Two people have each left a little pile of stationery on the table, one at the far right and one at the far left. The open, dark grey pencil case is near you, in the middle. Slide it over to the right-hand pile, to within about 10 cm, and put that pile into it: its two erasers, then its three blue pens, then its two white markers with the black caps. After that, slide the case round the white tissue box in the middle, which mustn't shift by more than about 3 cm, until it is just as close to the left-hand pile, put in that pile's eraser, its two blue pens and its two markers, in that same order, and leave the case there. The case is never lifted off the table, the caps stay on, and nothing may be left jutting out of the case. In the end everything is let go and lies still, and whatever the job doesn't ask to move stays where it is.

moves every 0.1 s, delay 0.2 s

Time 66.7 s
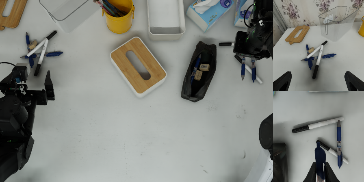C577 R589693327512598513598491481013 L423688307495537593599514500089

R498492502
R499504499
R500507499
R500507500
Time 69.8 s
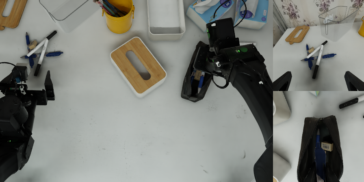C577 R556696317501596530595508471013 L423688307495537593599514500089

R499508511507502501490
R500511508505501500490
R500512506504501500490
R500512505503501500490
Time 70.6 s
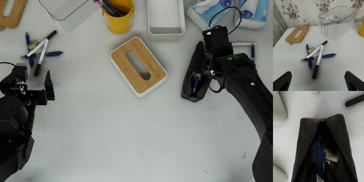C577 R556702319500594535595511470013 L423688307495537593599514500089

R500511502
R500508502
R500504502
R500501502
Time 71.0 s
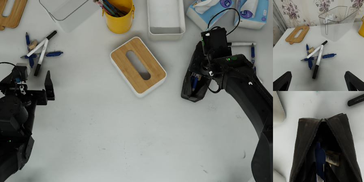C577 R555705320500594535595511470013 L423688307495537593599514500089

hold
R501500501501501499514
R502499501501501499509
R502499501501501499507
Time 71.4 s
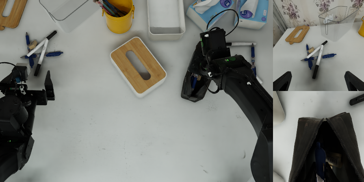C577 R555706320500593536595512470014 L423688307495537593599514500089

R502499500
hold
hold
hold
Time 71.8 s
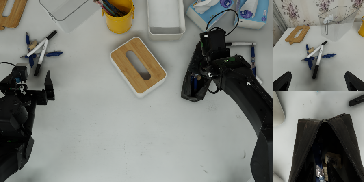C577 R555706320501593536594511469022 L423688307495537593599514500089

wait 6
R501486497
R501473495
R506451492500499500500
R510430493
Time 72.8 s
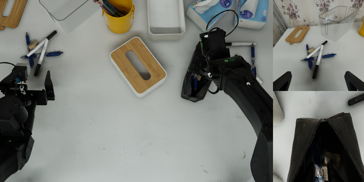C577 R556706319501594535594510469022 L423688307495537593599514500089

R523437501501497499500
R536457503498495498500
R548483502494494497500
R536497498492494498500
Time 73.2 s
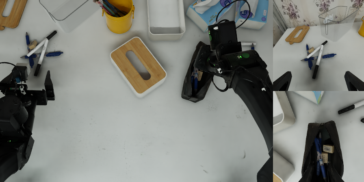C577 R560687320502592538595510470022 L423688307495537593599514500089

R531501501492492498506
R530502506493490499506
R537504509493490499500
R532504507494492499500
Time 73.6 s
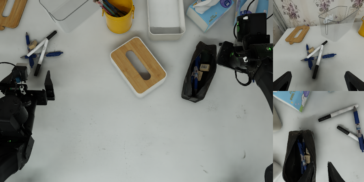C577 R572686319504595532596505472027 L423688307495537593599514500089

R532506506494491499500
R531508507494490500500
R534510509494490500500
R531509507495492500500
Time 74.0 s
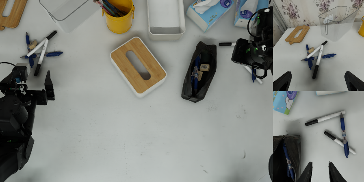C577 R584687321505596527597501477027 L423688307495537593599514500089

R526510505495492500500
R519509504496492501500
R516509506496493501500
R515509505497494502500
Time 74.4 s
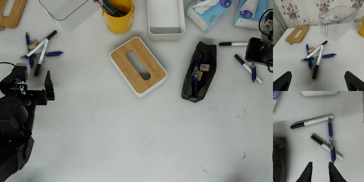C577 R595690323507597523598498481027 L423688307495537593599514500089

R515508505497495502500
R511507503498496502500
R509506504498496503500
R507506504498496503500
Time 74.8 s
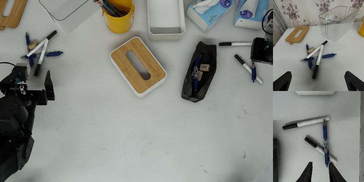C577 R599692323507598520599496485027 L423688307495537593599514500089

R508507505498496503500
R508508504498497503500
R507506503498497503500
R504504502499498503500
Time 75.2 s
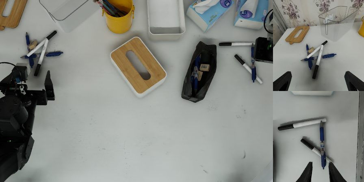C577 R602694324507598519599496487027 L423688307495537593599514500089

R502503502500498503500
R501503502500498503500
R500503502500498503500
R500503502500499503500
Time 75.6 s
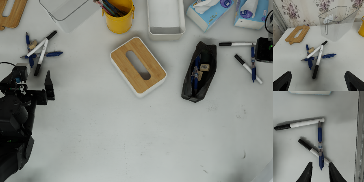C577 R603694324507598519599496488027 L423688307495537593599514500089

R500503502500499503500
R501502502
R501502502
R500501502
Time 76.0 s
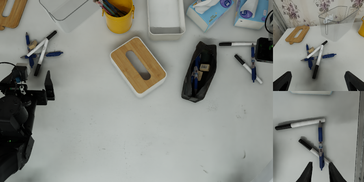C577 R603694324505598519599497488027 L423688307495537593599514500089

hold
hold
hold
hold
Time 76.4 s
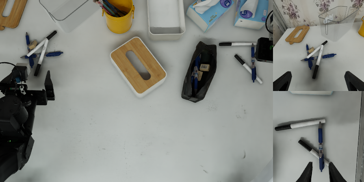C577 R603695325504598519599499489027 L423688307495537593599514500089

hold
hold
hold
hold
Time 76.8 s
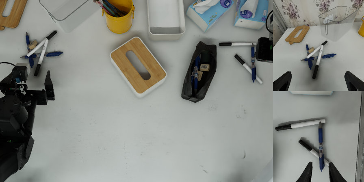C577 R603695324504598519599499489027 L423688307495537593599514500089

R502512503500499500500
R503524506500498500500
R503537512502497500500
R503545514503498499500
R502543509501499500500
R502535507
R501526504500499500500
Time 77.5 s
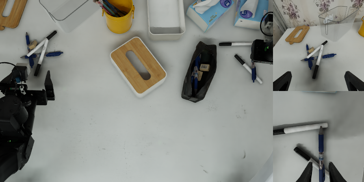C577 R603706327503598518600498491027 L423688307495537593599514500089

R501521500499499500500
R500516498
R500512497
R500508497
